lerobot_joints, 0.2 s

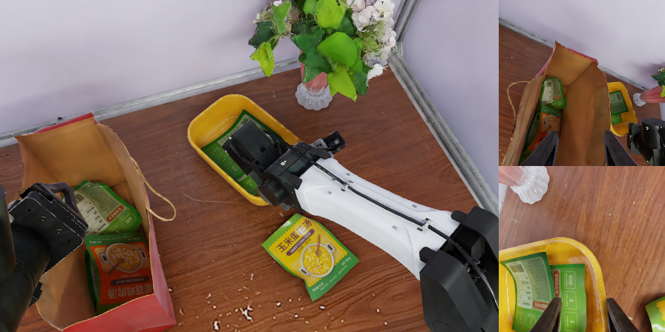R joints 25 120 94 -44 31 97, 458 -178 83, 45 -35 -82, -89 -29 -36, 45. L joints -27 86 101 -55 -16 -43, 384 163 352, 77 -9 -63, 21 -90 39, 46. Camera 154 -3 774, 44 -14 -89, -31 -95 -1
{"right_j1.pos": 25.2, "right_j2.pos": 120.4, "right_j3.pos": 93.8, "right_j4.pos": -44.5, "right_j5.pos": 31.2, "right_j6.pos": 97.2, "right_grip.pos": 49, "left_j1.pos": -26.7, "left_j2.pos": 85.9, "left_j3.pos": 100.8, "left_j4.pos": -55.0, "left_j5.pos": -15.5, "left_j6.pos": -42.9, "left_grip.pos": 49}

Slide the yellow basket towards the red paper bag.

{"right_j1.pos": 23.5, "right_j2.pos": 118.3, "right_j3.pos": 91.2, "right_j4.pos": -35.4, "right_j5.pos": 33.8, "right_j6.pos": 93.3, "right_grip.pos": 50, "left_j1.pos": -26.6, "left_j2.pos": 86.1, "left_j3.pos": 100.7, "left_j4.pos": -54.9, "left_j5.pos": -15.5, "left_j6.pos": -43.0, "left_grip.pos": 49}
